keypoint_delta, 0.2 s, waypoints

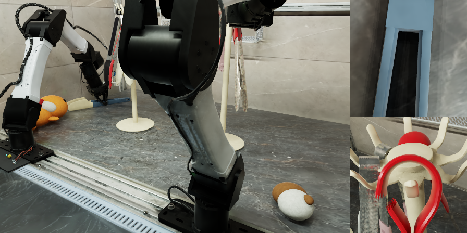R 154 1 702, -9 24 97, 99 7 8, 20. L -322 358 1165, 27 94 19, 60 -1 -80, 15. Camera 372, 0 34 94, 100 0 0

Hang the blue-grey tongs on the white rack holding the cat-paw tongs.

R500496500521497504482494501 L501502500496501500502501493
